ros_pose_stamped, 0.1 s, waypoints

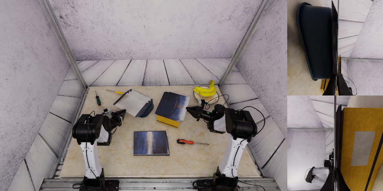R 436 -224 99, 46 88 -4, -1 -4 -100, 2. L 432 205 83, 83 -55 -9, 7 -5 100, 2. Camera -130 58 880, 66 1 -75, 0 -100 -2
right_pose: {position: {x: 0.4357, y: -0.2236, z: 0.0990}, orientation: {x: -0.702, y: 0.171, z: -0.168, w: 0.671}}
right_gripper: {position: 0.0015}
left_pose: {position: {x: 0.4321, y: 0.2048, z: 0.0833}, orientation: {x: 0.651, y: 0.348, z: 0.320, w: 0.594}}
left_gripper: {position: 0.0018}

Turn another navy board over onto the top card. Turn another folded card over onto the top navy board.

right_pose: {position: {x: 0.4331, y: -0.2197, z: 0.1279}, orientation: {x: -0.701, y: 0.175, z: -0.169, w: 0.671}}
right_gripper: {position: 0.0000}
left_pose: {position: {x: 0.4306, y: 0.2041, z: 0.1040}, orientation: {x: 0.652, y: 0.354, z: 0.317, w: 0.590}}
left_gripper: {position: 0.0000}
